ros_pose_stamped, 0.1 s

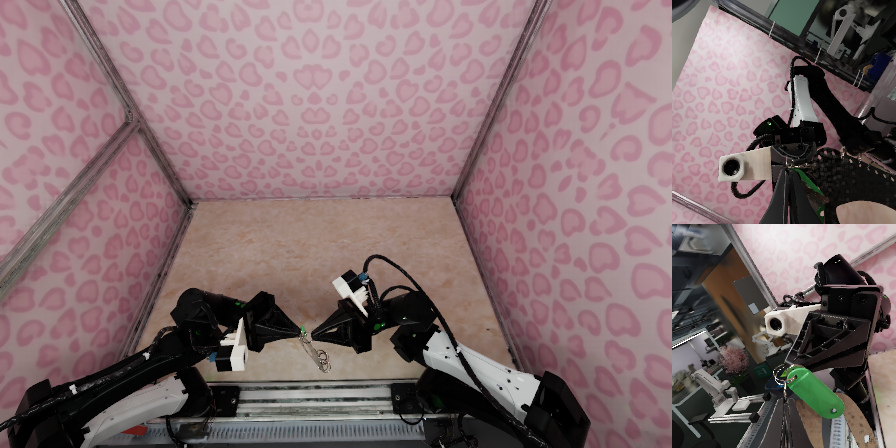R 64 -27 328, -33 93 19, 76 38 -52, 1. L 67 20 341, -33 -93 18, -50 1 -87, 2. Camera -118 -65 885, 64 0 -77, -1 -100 -1
right_pose: {position: {x: 0.0644, y: -0.0272, z: 0.3283}, orientation: {x: -0.498, y: -0.396, z: -0.253, w: 0.729}}
right_gripper: {position: 0.0015}
left_pose: {position: {x: 0.0672, y: 0.0204, z: 0.3409}, orientation: {x: 0.046, y: -0.639, z: 0.702, w: 0.311}}
left_gripper: {position: 0.0022}

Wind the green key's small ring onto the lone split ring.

right_pose: {position: {x: 0.0643, y: -0.0272, z: 0.3279}, orientation: {x: -0.499, y: -0.397, z: -0.252, w: 0.728}}
right_gripper: {position: 0.0000}
left_pose: {position: {x: 0.0671, y: 0.0204, z: 0.3405}, orientation: {x: 0.046, y: -0.639, z: 0.702, w: 0.311}}
left_gripper: {position: 0.0000}
